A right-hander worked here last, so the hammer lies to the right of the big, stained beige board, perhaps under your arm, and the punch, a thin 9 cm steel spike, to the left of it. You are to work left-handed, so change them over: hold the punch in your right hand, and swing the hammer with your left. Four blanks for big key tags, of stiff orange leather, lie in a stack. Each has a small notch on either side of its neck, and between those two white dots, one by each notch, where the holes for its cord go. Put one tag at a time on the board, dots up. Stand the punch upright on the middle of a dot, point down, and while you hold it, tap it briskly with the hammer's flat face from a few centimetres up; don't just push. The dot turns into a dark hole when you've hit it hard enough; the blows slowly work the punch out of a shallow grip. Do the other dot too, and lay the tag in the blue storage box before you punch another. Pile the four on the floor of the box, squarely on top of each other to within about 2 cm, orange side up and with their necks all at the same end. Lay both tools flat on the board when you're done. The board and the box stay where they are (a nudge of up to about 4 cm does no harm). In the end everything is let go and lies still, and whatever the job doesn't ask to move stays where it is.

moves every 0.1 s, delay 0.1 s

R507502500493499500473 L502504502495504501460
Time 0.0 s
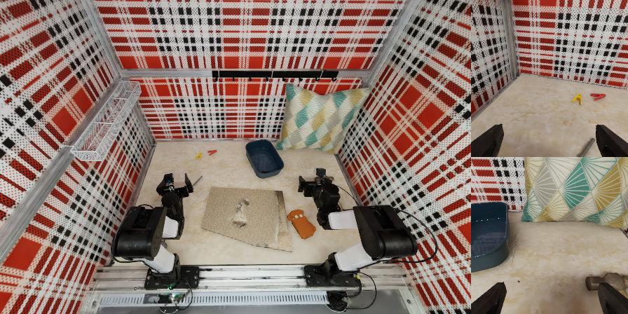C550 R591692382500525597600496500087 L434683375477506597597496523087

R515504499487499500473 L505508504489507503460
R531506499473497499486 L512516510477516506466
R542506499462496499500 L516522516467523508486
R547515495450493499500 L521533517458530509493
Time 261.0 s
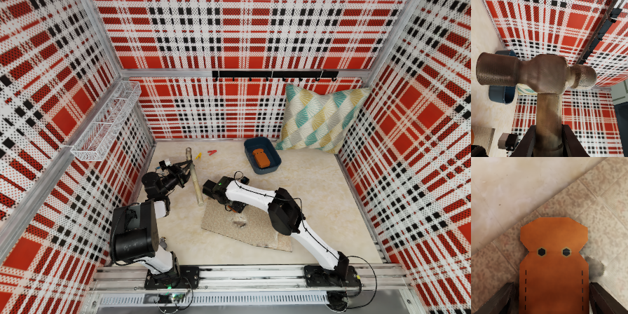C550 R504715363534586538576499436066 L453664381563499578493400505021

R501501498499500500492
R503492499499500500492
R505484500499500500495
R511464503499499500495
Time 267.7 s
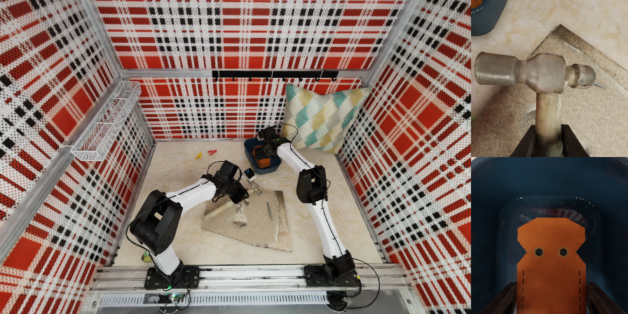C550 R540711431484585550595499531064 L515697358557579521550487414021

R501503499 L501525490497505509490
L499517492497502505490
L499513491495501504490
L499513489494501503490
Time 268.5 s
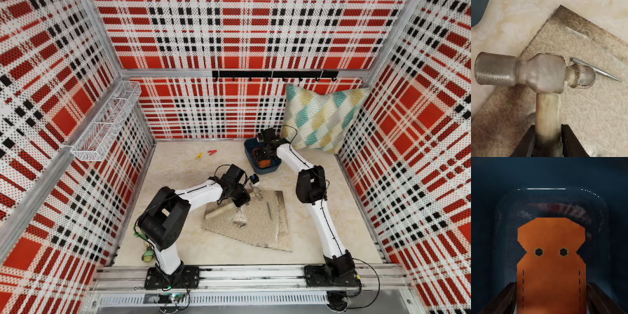C550 R540712431484586549595500532064 L515702358552583522548493413021

L499507491495501501490
L500502494497501500490
L501499496
L501499498
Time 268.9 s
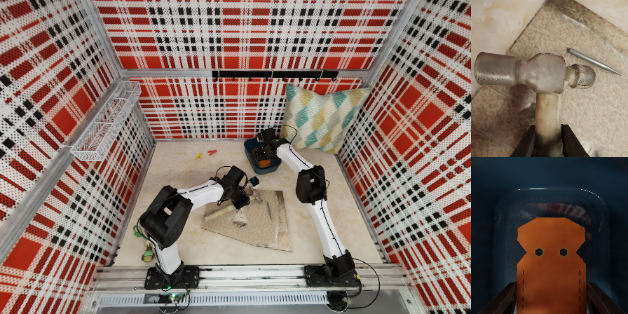C550 R540712431484586549595500532064 L515704356551584518547490413021

hold
hold
hold
hold
R499499500501500500514 L500502501
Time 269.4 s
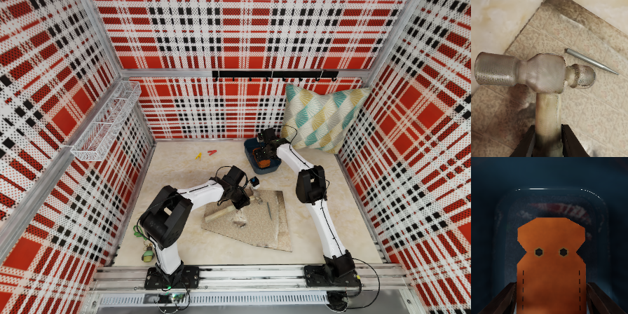C550 R540712431484586549595500532064 L515704356551584517547489412021

R500499500501500500511 L501506501
R500500500501500500506 L502513502
L504521503
R501500498 L504525502500499499490
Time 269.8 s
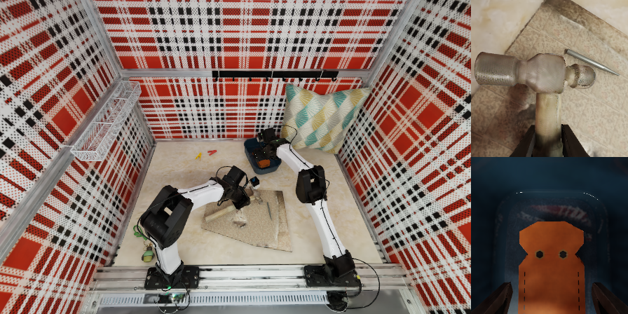C550 R540712431484585549595500532075 L516705357552584518547489412021

R501498499 L502526501
R500495500 L500522499
R500495500 L500517500
R500494500 L500513500
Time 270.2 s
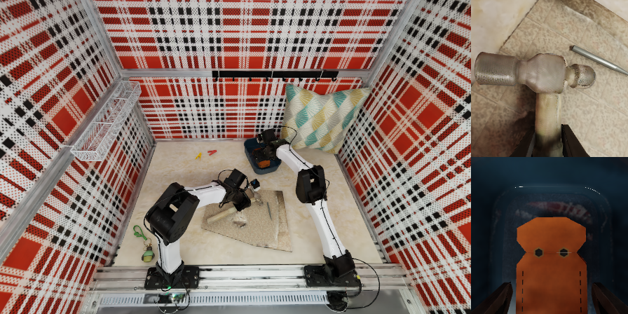C550 R540713431484586549595500532075 L517711357552584517547489413021

R500494500 L499511499
R500493501 L498510498
R500492501 L498510498
R500493501 L497510497
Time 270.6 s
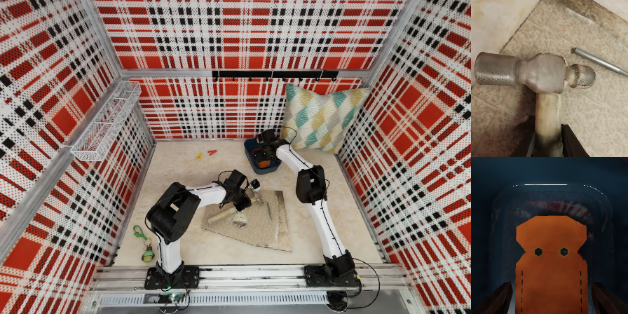C550 R540713431484586549595500532075 L517711357553583519547489412021

R500495501 L497510497
L497509497
L498505498
hold
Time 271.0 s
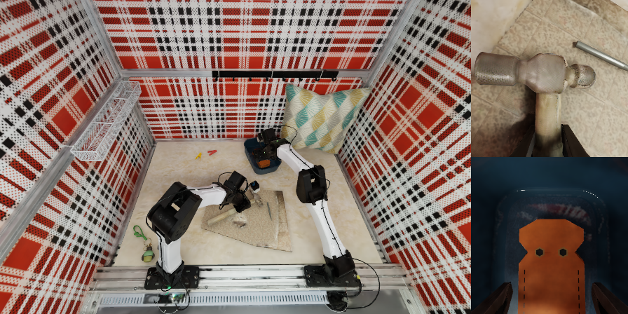C550 R540712431484585550595500532075 L516714356552584517547489413021

hold
hold
hold
hold
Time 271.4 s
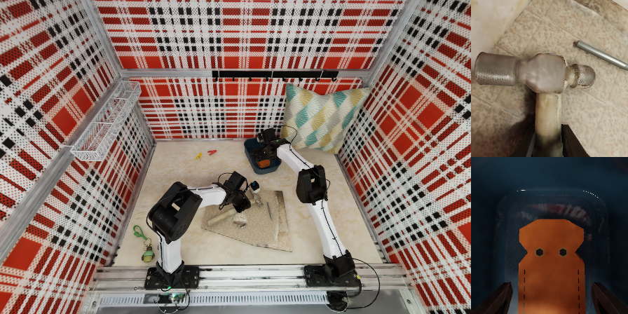C550 R540712431484585550595500532075 L516713357552583518547489413021

hold
R500495500 L499500500500500500530
R500490500501500500500 L500500500500500500530
R500477499504500501500 L499500500500500501525
R501467497505500501500 L494504496498500503500
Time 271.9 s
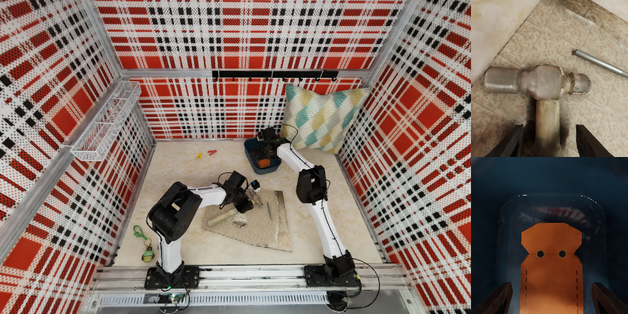C550 R540709431483585550595500532075 L518712358555581520547489412049

R503453490505500501500 L493505495497500504500
R505445486505500501500 L493505495497500504500
R510456471 L494500496498499503500
R514471458 L496494498
